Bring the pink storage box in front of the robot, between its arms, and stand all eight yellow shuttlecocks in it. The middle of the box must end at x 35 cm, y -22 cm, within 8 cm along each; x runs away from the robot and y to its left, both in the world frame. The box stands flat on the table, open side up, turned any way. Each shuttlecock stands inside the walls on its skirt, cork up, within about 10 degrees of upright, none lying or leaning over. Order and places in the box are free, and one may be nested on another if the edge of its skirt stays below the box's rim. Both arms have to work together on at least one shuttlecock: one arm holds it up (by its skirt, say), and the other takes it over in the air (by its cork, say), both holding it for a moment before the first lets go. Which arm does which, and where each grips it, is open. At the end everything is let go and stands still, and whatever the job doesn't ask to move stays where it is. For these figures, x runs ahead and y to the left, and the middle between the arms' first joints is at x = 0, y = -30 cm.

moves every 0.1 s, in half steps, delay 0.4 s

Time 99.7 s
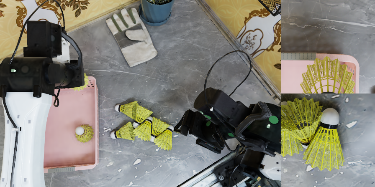C571 R536655269457590498584539462079 L454640309498592540600499509025

L499502493
hold
hold
L501496503
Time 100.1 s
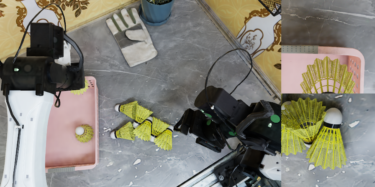C571 R535654269457590499584540462079 L453643307496594534600500510025

L501496503
hold
hold
L502504501
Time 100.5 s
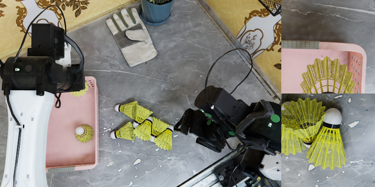C571 R535654269457590499584540462079 L453643306496594533599501510025

L502504501
hold
hold
hold
